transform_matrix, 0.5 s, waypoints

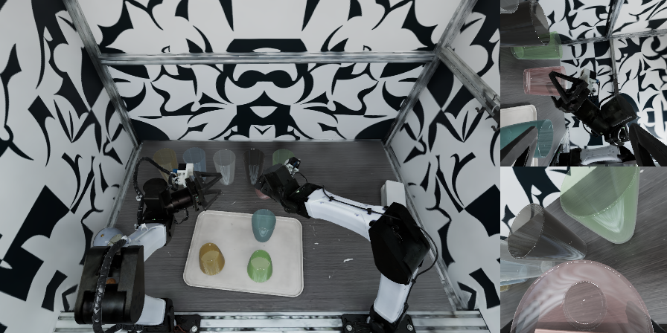R 416 -15 131, 72 18 -67, -24 -84 -48, 82. L 352 160 222, 48 -88 -4, -7 -9 99, 90. Camera -118 66 894, 63 -1 -78, 0 -100 0
right matrix: 0.648 -0.235 0.725 0.416 -0.507 -0.843 0.179 -0.015 0.569 -0.483 -0.665 0.131; gripper: 0.082
left matrix: 0.873 -0.071 0.482 0.352 0.476 -0.085 -0.875 0.160 0.103 0.994 -0.041 0.222; gripper: 0.090

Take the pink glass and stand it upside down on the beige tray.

right matrix: 0.650 -0.069 0.756 0.378 -0.714 -0.395 0.578 0.009 0.259 -0.916 -0.306 0.207; gripper: 0.056
left matrix: 0.905 -0.008 0.425 0.353 0.425 0.000 -0.905 0.146 0.007 1.000 0.003 0.231
